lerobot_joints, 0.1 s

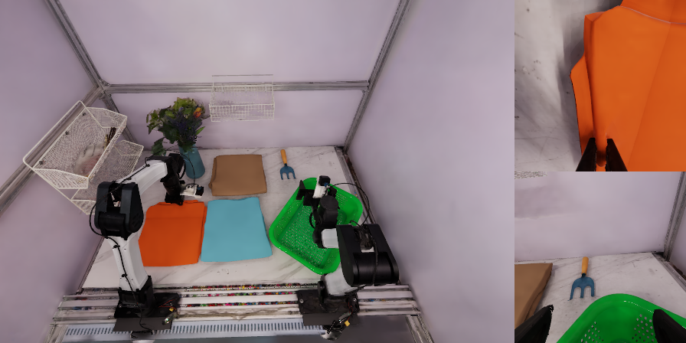R joints 0 85 18 62 1 6, 388 -303 159, 100 -2 -9, -2 -100 -9, 92. L joints -7 117 91 -64 0 80, 381 263 55, -1 1 -100, -100 -6 1, 9. Camera -137 -67 864, 65 -1 -76, -2 -100 0
{"right_j1.pos": 0.3, "right_j2.pos": 84.7, "right_j3.pos": 18.0, "right_j4.pos": 61.8, "right_j5.pos": 1.3, "right_j6.pos": 5.7, "right_grip.pos": 99, "left_j1.pos": -6.5, "left_j2.pos": 116.7, "left_j3.pos": 91.1, "left_j4.pos": -64.1, "left_j5.pos": -0.2, "left_j6.pos": 80.3, "left_grip.pos": 10}

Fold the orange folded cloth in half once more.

{"right_j1.pos": 0.3, "right_j2.pos": 84.7, "right_j3.pos": 18.0, "right_j4.pos": 61.8, "right_j5.pos": 1.3, "right_j6.pos": 5.7, "right_grip.pos": 99, "left_j1.pos": -6.7, "left_j2.pos": 111.3, "left_j3.pos": 98.9, "left_j4.pos": -76.9, "left_j5.pos": -0.2, "left_j6.pos": 80.0, "left_grip.pos": 0}
